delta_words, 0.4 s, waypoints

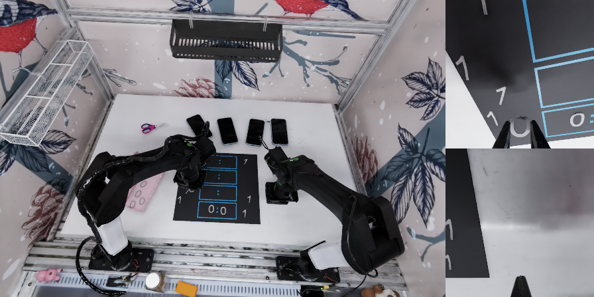R 209 806 310, 0 100 -1, 100 0 -3, 0. L -96 815 366, -1 100 -1, 97 1 -24, 19. Camera 872, 2 83 55, 100 -2 0

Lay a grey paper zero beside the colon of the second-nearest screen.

R right 0 tipaway 0 L right 110 down 13 away 1 tipaway 1 ccw 11 tipright 1 close 3
